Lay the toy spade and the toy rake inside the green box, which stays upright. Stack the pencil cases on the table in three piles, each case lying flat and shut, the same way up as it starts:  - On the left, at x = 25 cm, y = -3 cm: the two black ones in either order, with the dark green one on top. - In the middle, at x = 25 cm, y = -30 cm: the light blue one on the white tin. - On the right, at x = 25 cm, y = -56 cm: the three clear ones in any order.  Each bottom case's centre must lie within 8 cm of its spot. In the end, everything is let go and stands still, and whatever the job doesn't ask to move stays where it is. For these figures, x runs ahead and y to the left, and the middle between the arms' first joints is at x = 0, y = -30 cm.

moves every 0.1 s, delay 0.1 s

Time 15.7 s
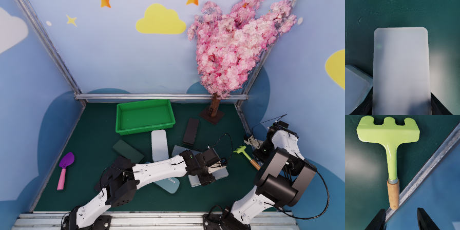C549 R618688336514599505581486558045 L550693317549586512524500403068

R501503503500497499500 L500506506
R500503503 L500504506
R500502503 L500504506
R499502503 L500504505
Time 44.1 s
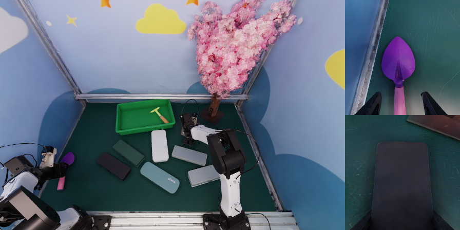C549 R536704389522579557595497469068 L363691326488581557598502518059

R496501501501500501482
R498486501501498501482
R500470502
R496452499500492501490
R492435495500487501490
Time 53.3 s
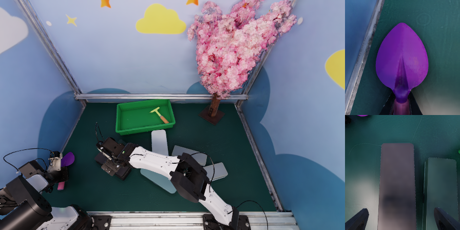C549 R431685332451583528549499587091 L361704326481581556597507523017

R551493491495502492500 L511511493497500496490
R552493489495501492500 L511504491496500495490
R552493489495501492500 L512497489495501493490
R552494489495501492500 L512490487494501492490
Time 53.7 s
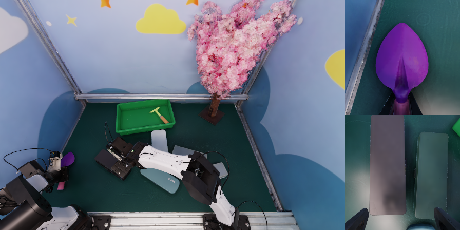C549 R445685329458587525550499587091 L362704326482581555597506523017

R553496489495501492500 L515479492495505492490
R554497487494501492500 L517469498498509492490
R553498487494501492500 L519465503500512492490
R551498487495501492500 L524465511501515493490
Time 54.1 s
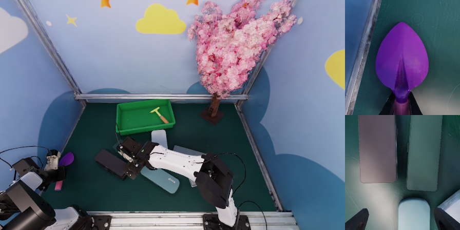C549 R459685325465591521551499586091 L363698325488585552598501521017

R549499487495501492500 L530468516502517494490
R549501487495501492500 L533469521503518496490
R540501489495501494500 L530474519503515497490
R538502490495501494500 L530478522503515498490
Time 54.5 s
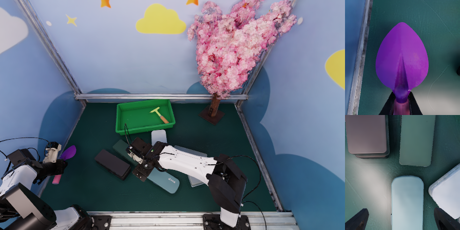C549 R471685323471594518551499586091 L368688330498584554600498507017

R537503490496501494500 L531481526503515499490
R539504489496501494500 L534481531503516500490
R535505489496500495500 L535484533504516499490
R528506491496500496500 L535487532503515499490
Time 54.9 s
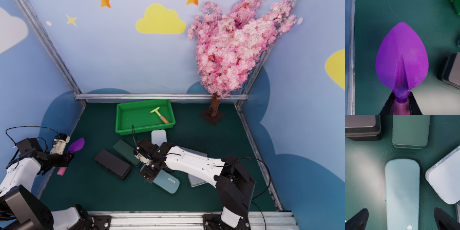C549 R480686321476596516552499585091 L377682338506583555600499491017

R523508492497500496500 L536490531502514498490
R518509492497500497500 L536490533503513498490
R515508493497500497500 L534491534503513499490
R511506496 L533492534504512499490
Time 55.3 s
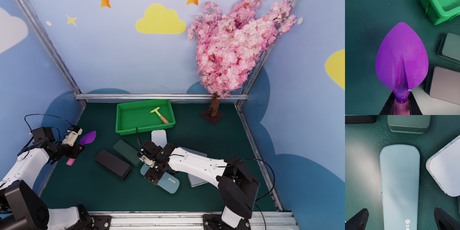C549 R484689319479597513551499586091 L388679348515583554597499475017

R508503497 L523493526504509500490
R509503497 L524493526504509499490
R509502497 L527494528503510499490
R509501497 L534494533503512499490
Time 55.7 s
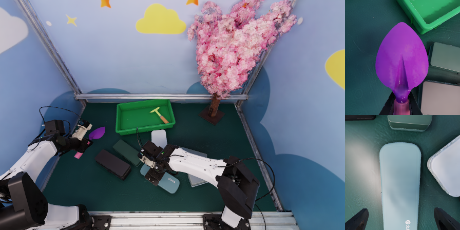C549 R485690319479597513551499586091 L396679356521582553593499464017

R509501497 L539496533502514498490
R509501497 L540497530501514498490
R508500498 L538498527500514498490
R505498498 L539499526499514497490
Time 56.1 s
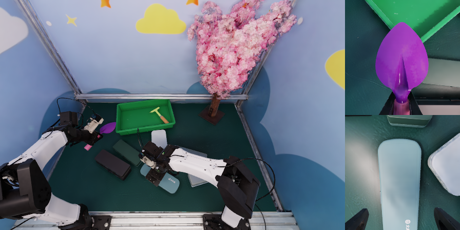C549 R486691318480597512552500586091 L407679365528582549587499451017

R503497498 L540499525499515497490
R502499498 L540499524499516497490
R502501498 L542499524499517497490
R502502499 L542499523499517497490
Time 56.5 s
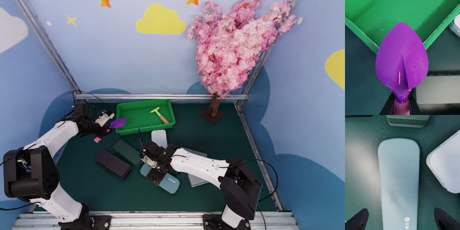C549 R486690318479597512552500586091 L418679375535583544580498440017

R501502499 L541500522499517497490
L542501521498517497490
L542501521498518497490
L542500520498518497490
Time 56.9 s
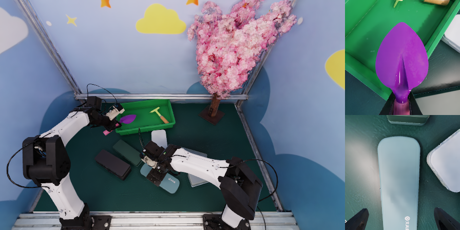C549 R487690318480597512552500586091 L429679385542583538570497429017

L541504519498518497490
L540507519499518497490
L540510520500518497490
L529509510499513497490
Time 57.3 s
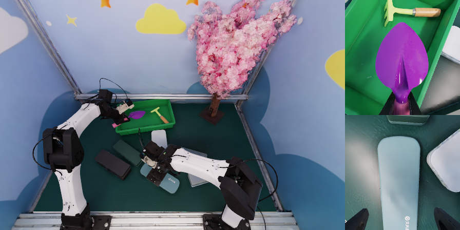C549 R487690318480597512552500586091 L440680395548582532559498419017

L522519506500514497490
L516526504501514497490
L515529509503514497490
L514528508503513497490
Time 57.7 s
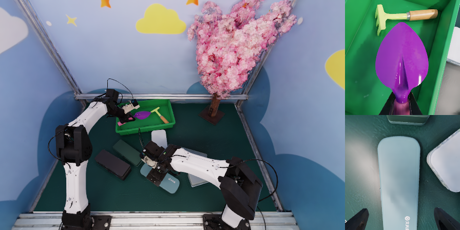C549 R487690318480597512552500586091 L445686399551582527549498413017

L511521506503511496490
L509513505504509496490
L507509503504508496490
L507508502503507496490
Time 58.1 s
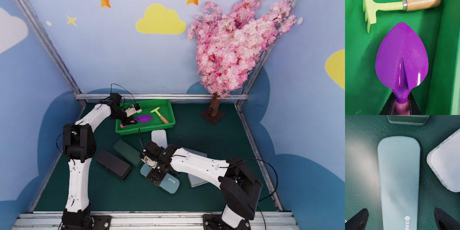C549 R487690318480597512552500586091 L446694400553581523542498409017

L506510501502506496490
L505512500500505497490
L504513500500505497490
L503512500500505497490
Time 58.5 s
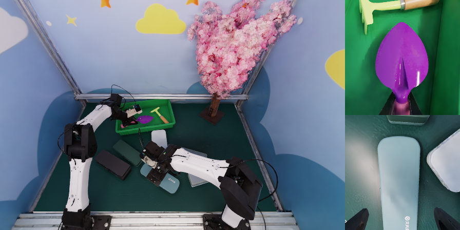C549 R487690318480597512552500586091 L447696400554581522539499408017

L503508500501504496490
L504504500501503496490
L505501500501503496490
L505502499500503496490
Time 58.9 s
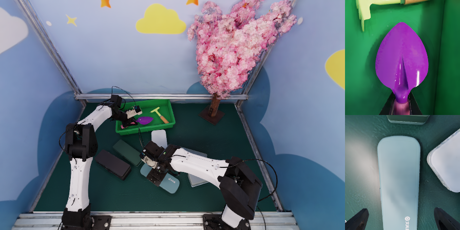C549 R487690318480597512552500586091 L446699401555581522538500407017

L505502498500503497490
L505503498500503497490
L504502498499502497490
L503503499
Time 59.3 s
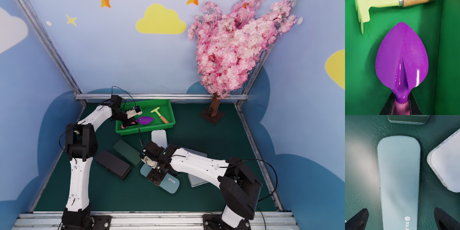C549 R487690318480597512552500586091 L447698401556580522536500407017

L502502499
hold
L500497500
L500497500
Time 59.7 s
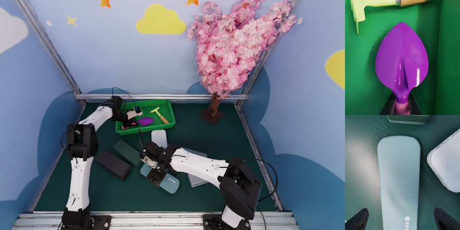C549 R487690318480597512552500586091 L448700400558579520535498406017

L499497500
L499498500
L499498500
hold
hold
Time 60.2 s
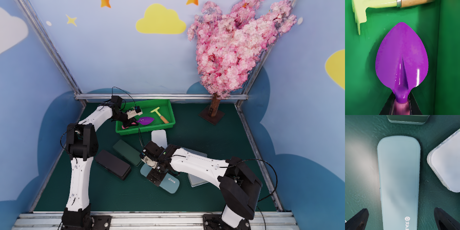C549 R487690318480597512552500586091 L447699401558579520535498406017

hold
R494507498501499501500 L500507500
R487514497502498502500 L499515501501500500490
R489520498502498502500 L499516500500500500524
R493523497 L499516497499500501524
R496521499 L500504496499500501519
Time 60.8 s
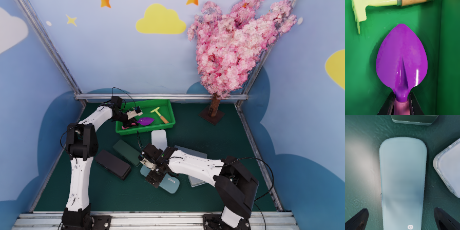C549 R485695317480597512550500586091 L447700401558579521535499406030

R496518501 L500496495
R496517501 L500488494
R497516500500500501500 L500479493498500501500
R498514499 L503464496500499501500
